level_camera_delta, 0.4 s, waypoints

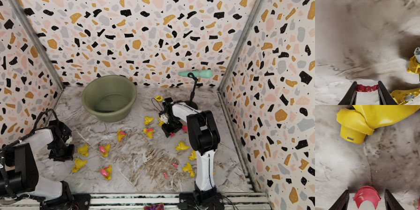R 107 859 515, 0 100 -2, 83 1 55, 53. L -438 854 349, -2 100 -5, 99 3 13, 31. Camera 876, 2 76 65, 100 -3 0

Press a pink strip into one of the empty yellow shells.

R500500500500500500501 L499509500501500499469
